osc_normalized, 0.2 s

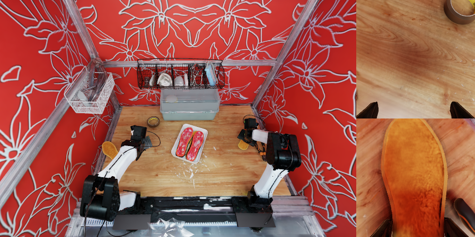R 402 -406 17, 40 -32 -86, -63 -78 0, 60. L 314 305 108, 53 19 -83, 38 -92 3, 82. Camera -133 76 886, 64 0 -77, -1 -100 0

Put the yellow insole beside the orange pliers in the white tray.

[-0.021, 0.098, 0.240, 0.002, -0.007, 0.015, 0.00, -0.072, 0.325, -0.004, -0.007, 0.007, 0.227, -0.72]
